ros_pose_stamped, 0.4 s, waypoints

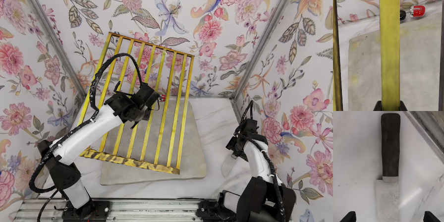R 240 -413 115, 27 -24 -93, -65 -76 0, 67. L 350 76 306, 71 10 -70, -8 -97 -22, 17. Camera -126 -41 842, 66 -1 -75, 0 -100 1
right_pose: {position: {x: 0.2400, y: -0.4135, z: 0.1155}, orientation: {x: 0.922, y: -0.340, z: 0.171, w: 0.064}}
right_gripper: {position: 0.0673}
left_pose: {position: {x: 0.3504, y: 0.0761, z: 0.3057}, orientation: {x: -0.918, y: 0.080, z: -0.379, w: 0.088}}
left_gripper: {position: 0.0168}

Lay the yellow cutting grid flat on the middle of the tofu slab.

right_pose: {position: {x: 0.2398, y: -0.4134, z: 0.1154}, orientation: {x: 0.922, y: -0.340, z: 0.171, w: 0.064}}
right_gripper: {position: 0.0662}
left_pose: {position: {x: 0.3300, y: 0.0010, z: 0.1513}, orientation: {x: -0.981, y: 0.000, z: -0.192, w: 0.015}}
left_gripper: {position: 0.0003}
